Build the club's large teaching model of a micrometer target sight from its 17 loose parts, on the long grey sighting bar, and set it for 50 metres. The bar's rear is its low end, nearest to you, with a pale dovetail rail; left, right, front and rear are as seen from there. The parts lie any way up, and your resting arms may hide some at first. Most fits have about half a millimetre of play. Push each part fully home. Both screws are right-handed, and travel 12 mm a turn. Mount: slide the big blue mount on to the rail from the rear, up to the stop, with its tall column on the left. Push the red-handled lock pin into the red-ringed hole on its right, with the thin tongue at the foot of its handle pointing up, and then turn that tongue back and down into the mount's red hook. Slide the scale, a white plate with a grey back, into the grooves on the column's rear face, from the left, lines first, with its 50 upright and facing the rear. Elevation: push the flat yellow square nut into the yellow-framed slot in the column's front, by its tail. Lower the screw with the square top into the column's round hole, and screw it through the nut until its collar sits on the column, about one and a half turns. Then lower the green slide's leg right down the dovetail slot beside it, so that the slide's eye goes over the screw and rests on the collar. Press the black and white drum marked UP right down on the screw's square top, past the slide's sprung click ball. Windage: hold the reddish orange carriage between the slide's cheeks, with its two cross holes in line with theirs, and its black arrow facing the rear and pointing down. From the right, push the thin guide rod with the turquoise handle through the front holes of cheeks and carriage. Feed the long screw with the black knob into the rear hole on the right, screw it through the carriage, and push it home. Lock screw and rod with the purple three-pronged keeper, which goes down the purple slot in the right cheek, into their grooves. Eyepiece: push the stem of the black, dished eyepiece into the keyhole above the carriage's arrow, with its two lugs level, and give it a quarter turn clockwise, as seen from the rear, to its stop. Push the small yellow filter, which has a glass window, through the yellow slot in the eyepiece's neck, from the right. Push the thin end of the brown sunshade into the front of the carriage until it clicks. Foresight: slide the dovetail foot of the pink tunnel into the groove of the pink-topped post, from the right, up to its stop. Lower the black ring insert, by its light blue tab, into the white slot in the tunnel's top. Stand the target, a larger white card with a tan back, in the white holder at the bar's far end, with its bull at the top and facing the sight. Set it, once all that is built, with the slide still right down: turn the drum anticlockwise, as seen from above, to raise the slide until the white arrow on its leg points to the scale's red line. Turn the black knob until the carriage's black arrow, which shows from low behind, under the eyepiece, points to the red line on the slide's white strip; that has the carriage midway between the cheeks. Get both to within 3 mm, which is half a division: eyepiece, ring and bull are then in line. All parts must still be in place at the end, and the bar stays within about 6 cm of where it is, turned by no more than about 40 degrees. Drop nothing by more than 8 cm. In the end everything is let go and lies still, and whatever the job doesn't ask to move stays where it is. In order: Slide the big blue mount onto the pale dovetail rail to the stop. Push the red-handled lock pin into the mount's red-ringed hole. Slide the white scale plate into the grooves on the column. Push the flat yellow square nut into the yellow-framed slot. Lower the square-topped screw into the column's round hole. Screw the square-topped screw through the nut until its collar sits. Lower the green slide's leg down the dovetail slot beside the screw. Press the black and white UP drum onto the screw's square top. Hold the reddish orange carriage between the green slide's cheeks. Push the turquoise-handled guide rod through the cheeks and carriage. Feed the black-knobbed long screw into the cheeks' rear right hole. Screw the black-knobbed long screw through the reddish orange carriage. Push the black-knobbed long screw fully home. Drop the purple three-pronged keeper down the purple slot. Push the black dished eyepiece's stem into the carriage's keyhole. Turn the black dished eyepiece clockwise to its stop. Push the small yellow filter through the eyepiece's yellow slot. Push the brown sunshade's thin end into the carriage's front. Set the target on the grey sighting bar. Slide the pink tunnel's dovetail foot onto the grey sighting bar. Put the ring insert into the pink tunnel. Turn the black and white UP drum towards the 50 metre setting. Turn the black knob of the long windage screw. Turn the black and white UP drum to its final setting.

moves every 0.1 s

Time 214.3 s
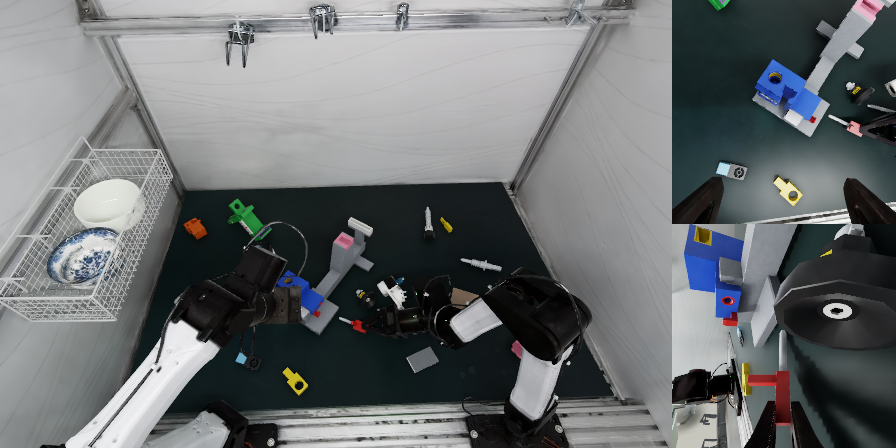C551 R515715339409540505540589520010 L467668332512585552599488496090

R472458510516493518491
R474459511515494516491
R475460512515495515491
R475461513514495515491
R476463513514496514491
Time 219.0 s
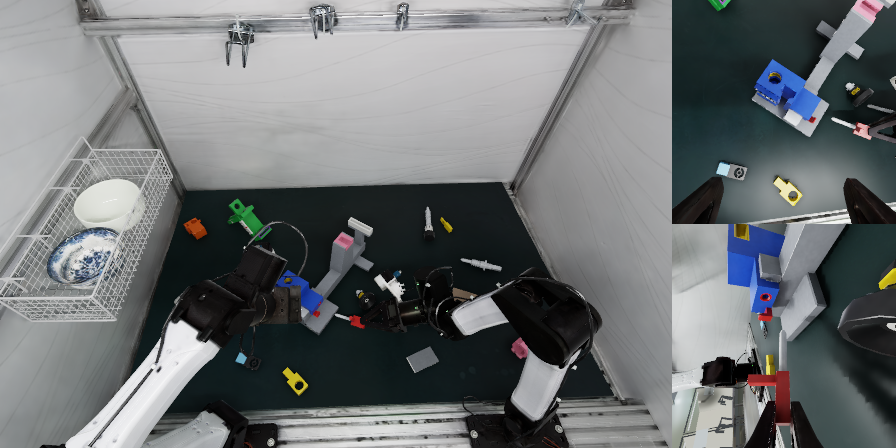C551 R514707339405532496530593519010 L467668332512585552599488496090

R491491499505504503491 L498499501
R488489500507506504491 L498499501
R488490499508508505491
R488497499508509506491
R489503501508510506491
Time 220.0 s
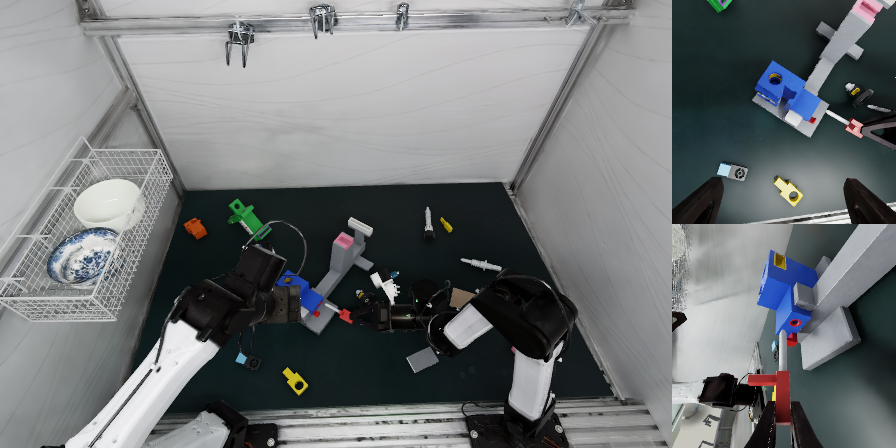C551 R507703340402519511522592533010 L467668333512584552599488496090

R494517500500505500491
R496514500499504500491
R498511499499503499491
R499509499498503499491
R499508499498502499491
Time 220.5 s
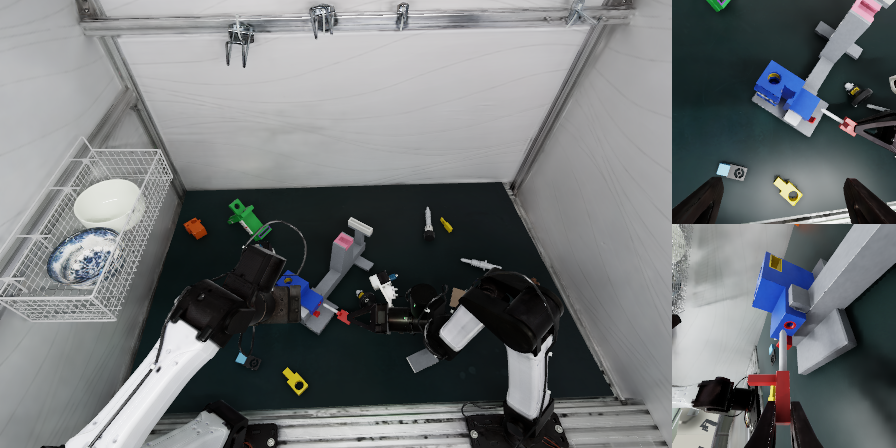C551 R506705341402518513521592533010 L467668333513585552599488496090

R499509498498502499491
R499510498498502498491
R500510497498502498491
R501507498
R502505499
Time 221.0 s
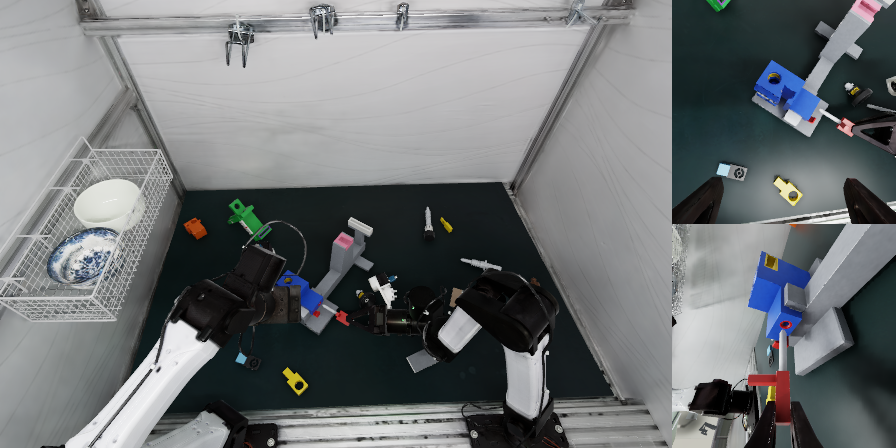C551 R505706341403519514523592532010 L467668333513585552599488496090

R502504499
R501503499
R501502499
hold
hold
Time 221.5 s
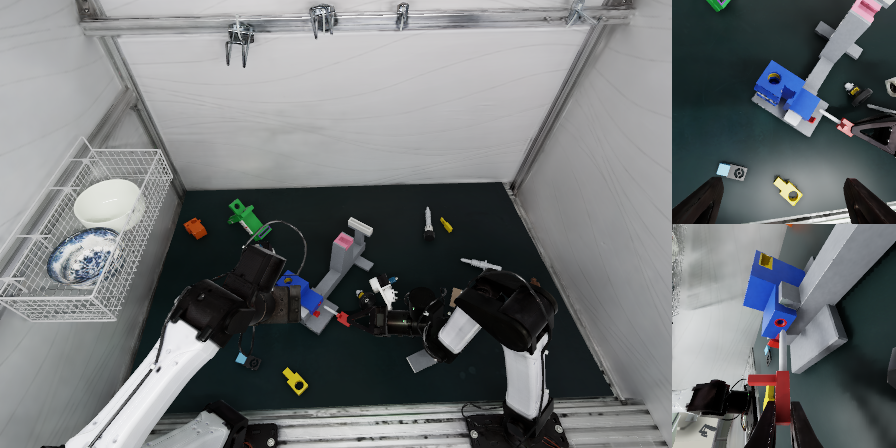C551 R505707340403520515524592531010 L467668333513585552599488496090

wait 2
R498499500
R496499501
R494499502501499501491
R493499504
R492499506
R492496506
R493496505
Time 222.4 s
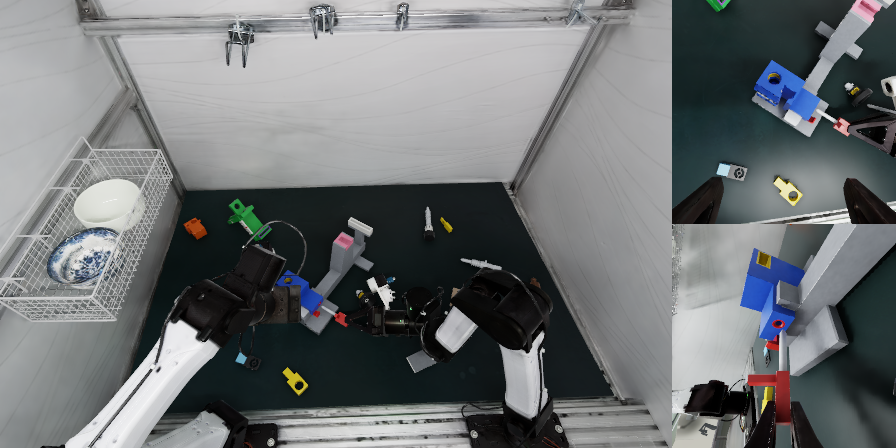C551 R504708341403520514523592532010 L467668333513585552599488496090

R493497505
R495497505
R495497504
R496498503
R496498503
R497498504
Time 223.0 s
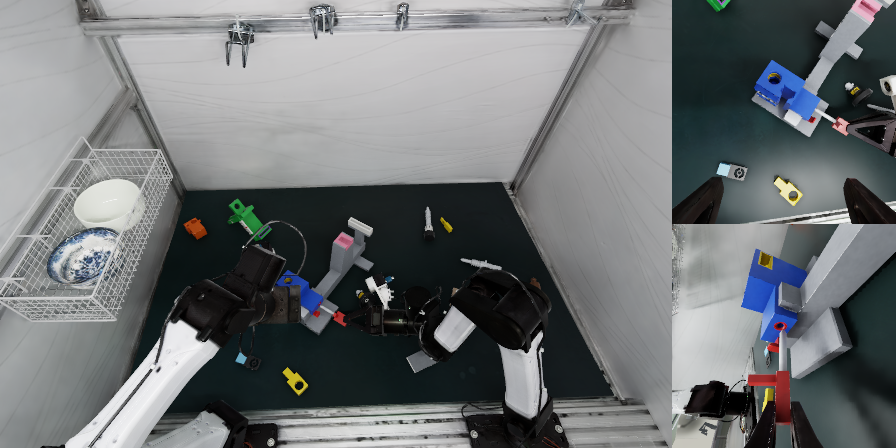C551 R503708341403519514523592532010 L467668333513585552599488496090

R497498504
R497498503
hold
hold
R500502500
hold
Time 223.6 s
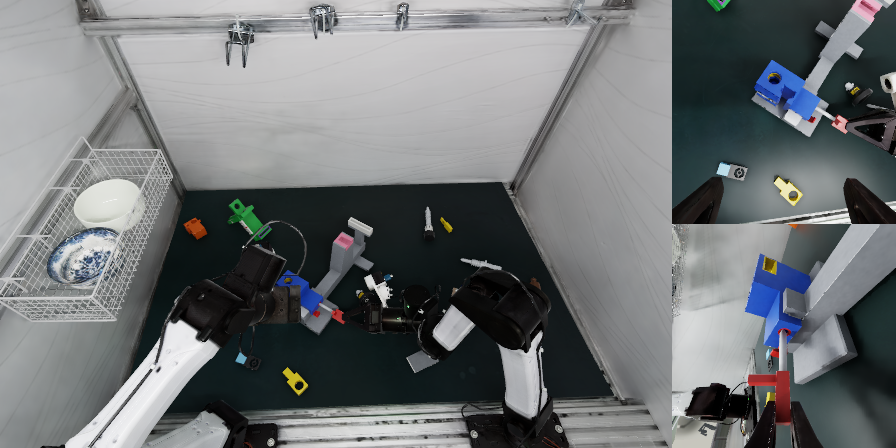C551 R502707342403518514522592533010 L467668333513585552599488496090

hold
hold
hold
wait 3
R499500501
R498500502
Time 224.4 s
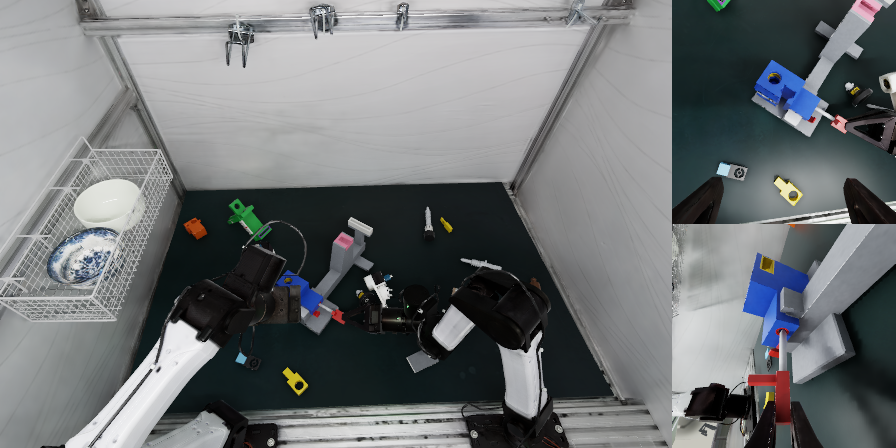C551 R502707342403519514523592532010 L467668333513585552599488496090

R496499503501500501491
R495499504
R494498505501501501491
R494497506
R495496505501501501491
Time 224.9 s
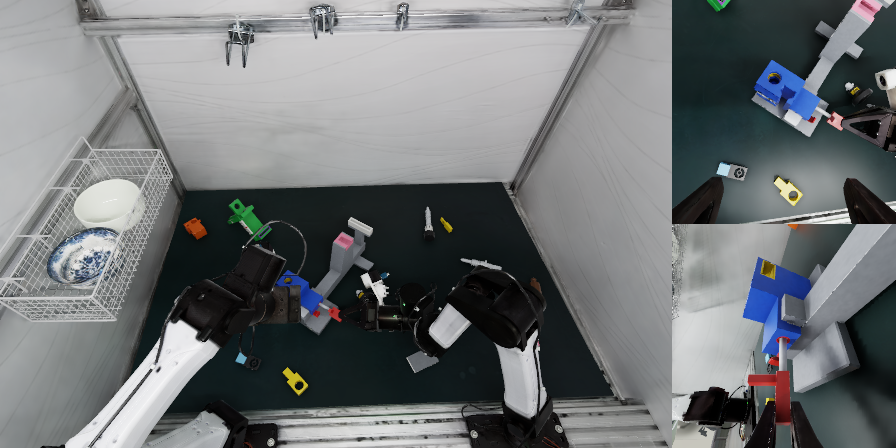C551 R500707344403518514522592533010 L467668333513585552599488496090

R495496506
R494496506
R493496507502501501491
R495496506
R497496504
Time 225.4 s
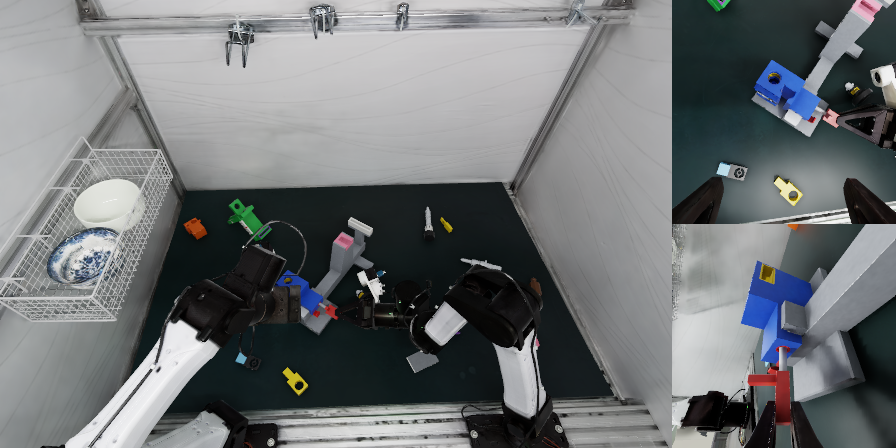C551 R498707345403518514522592533010 L467668333513585552599488496090

R499496503
R499496503
R500496502
R500496502
R500496502
R500496502
R500496502
R500496502
R500496502
R500496502
R500496502
R495496505
R492496508
R491496508
R491496508
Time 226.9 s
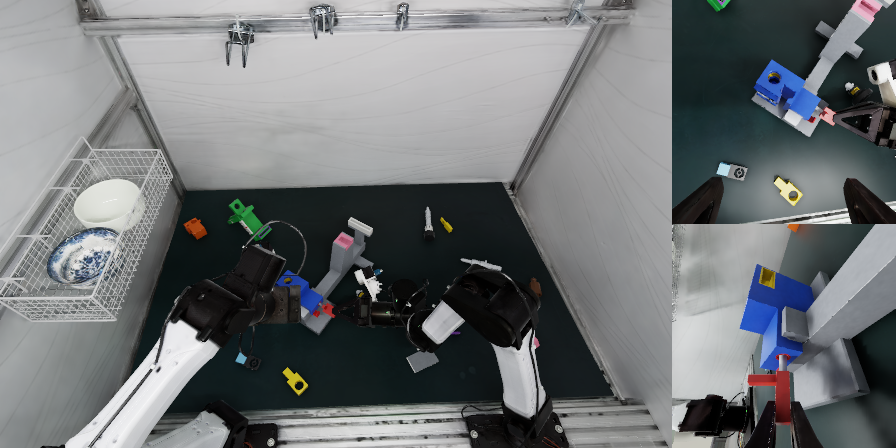C551 R496707346403518515522592533010 L467668333513585552599488496090

R492496508
R491496509
R492496508
R492496507
R492496507
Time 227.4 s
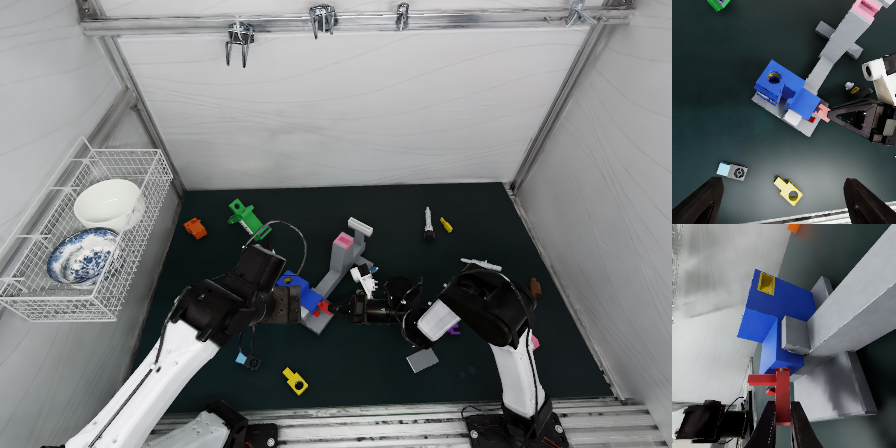C551 R493707348403519515522592533010 L467668333513585552599488496090

R494496507
R496496505
R498496504
R498496504
R498496504
R498496504
R498496504
R498496503
R498496503
R498496502
R498497502
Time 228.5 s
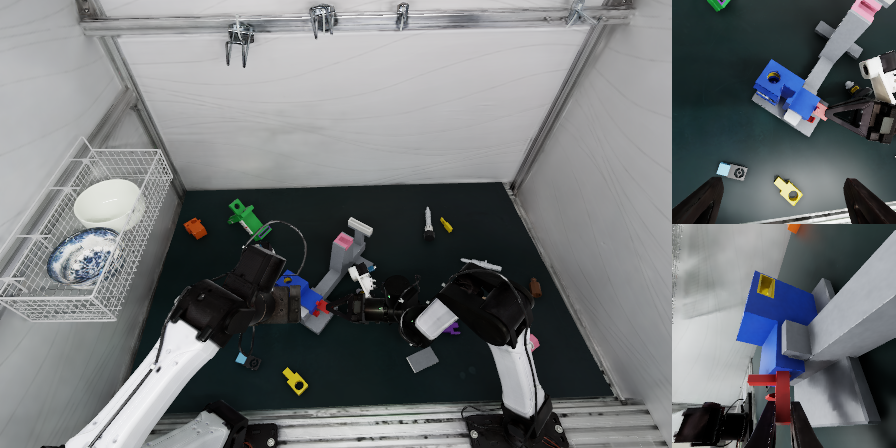C551 R492707349403518515522592533010 L467668333513585552599488496090

R498497502
R498497502
R498496502504501499491
R499495502507501497491
R499495502513501493491
R499494502517501489491
R499494502520502486491
R498494501522502485491
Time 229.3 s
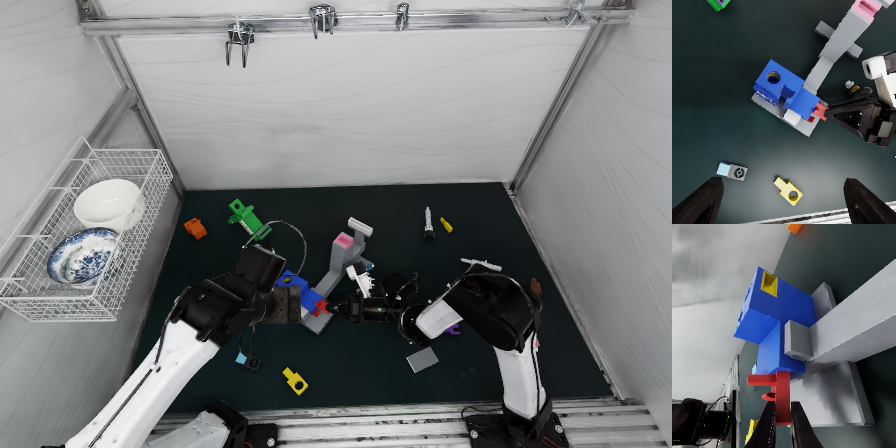C551 R492707349405525517530584545010 L467668333513585552599488496090

R498494501524501485491
R498494501525501485491
R498494500525501484491
R498494500524501484491
R499494500524500484491
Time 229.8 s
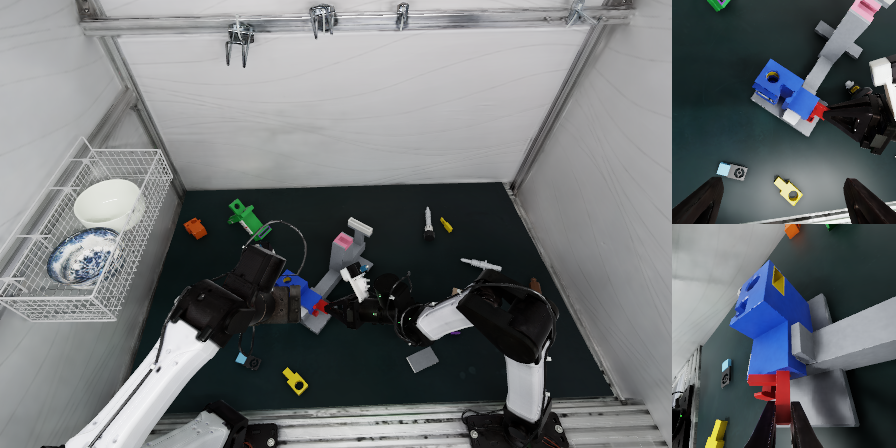C551 R492707349410535525542565563010 L467668333513585552599488496090

R499494499524500484491
R499494499524500484491
R499494499524500484491
R499494498523499485491
R499494498523499485491
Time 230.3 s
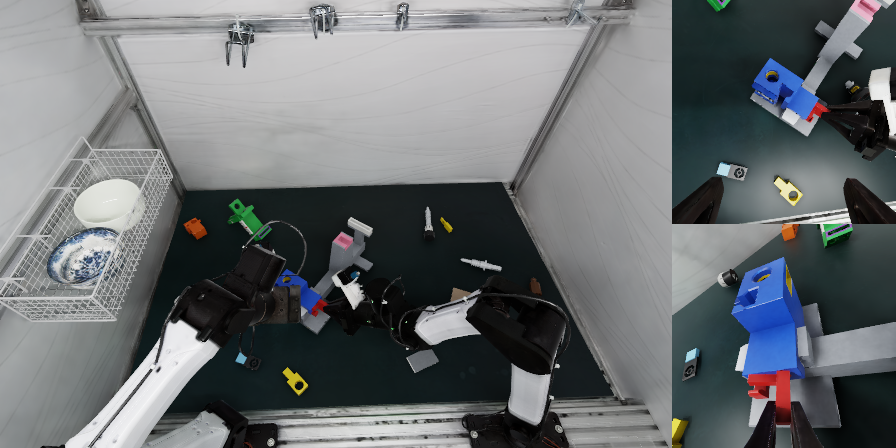C551 R491707349418543537553534578010 L467668333513585552599488496090

R499494497523499485491
R499494497523499484491
R499494497522498485491
R499494497521498485491
R499495497517498488491
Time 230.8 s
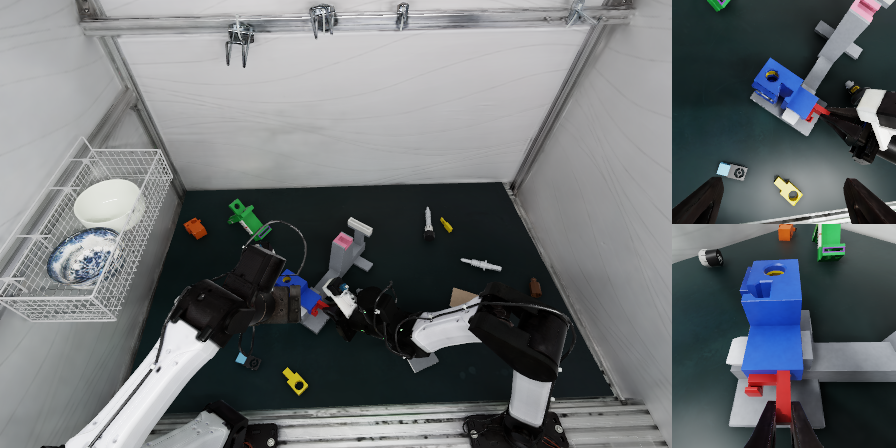C551 R491707349426546549556503583010 L467668333513585552599488496090

R499495497514498490491
R499495497509498494491
R499495497506497496491
R500495497505497496491
R500495497505497496491
R500495497505497496491
R500495497505497497491
R500496497505497497491
R500496497505497497491
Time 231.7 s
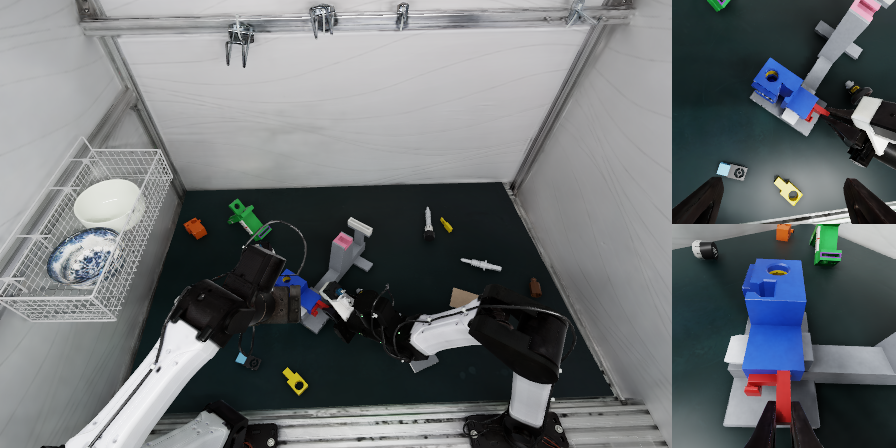C551 R491707348428546552557496582009 L467668333513585552599488496090

R500496497505497497491
R500496497504497497491
R500496497504497497491
R500496497503497498491
R500496497503497498491
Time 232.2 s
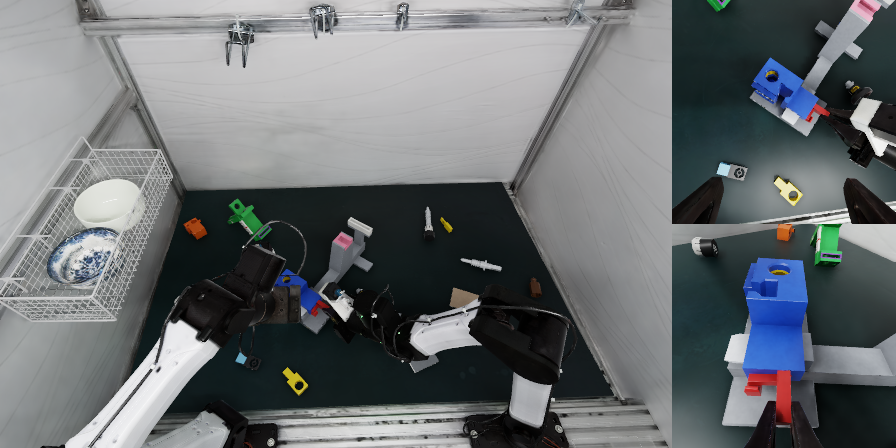C551 R491707348429547552556494583009 L467668333513585552599488496090

R499496497503498499491
R500499498501499499529
R501502500499500500529
R501504500496501502521
R504513501491504503500
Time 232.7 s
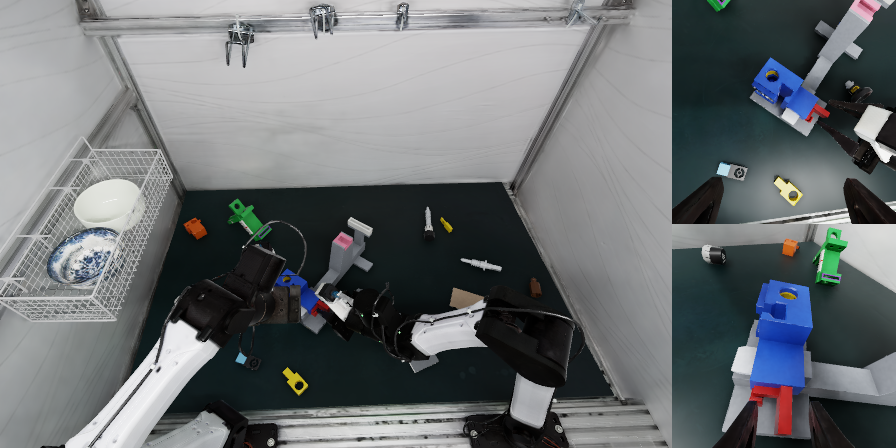C551 R490702348427543553552484584037 L467668333513585552599488496090

R509515497488505502500
R512510495487505502500
R515504492487505502500
R519504489486505501500
R526514487486504494505
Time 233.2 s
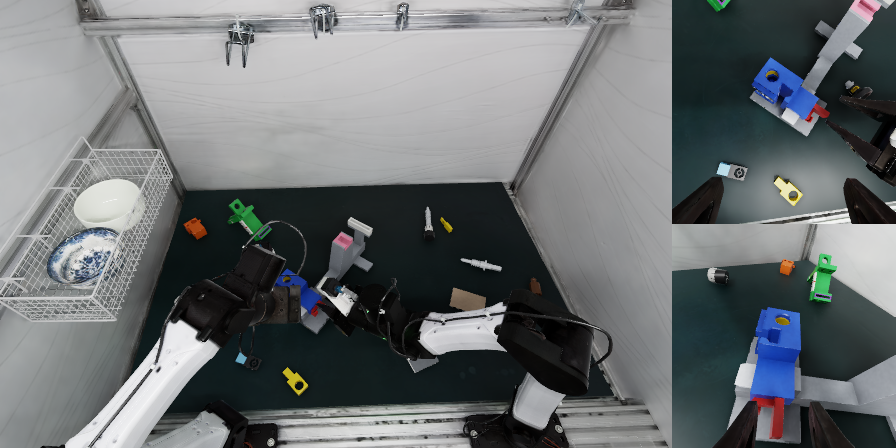C551 R491692348425537555552483584038 L467668333513585552599488496090

R533525485485503487505
R537538485485501480509
R539547485485499475506
R540555486484498472507
R541557485483498471505
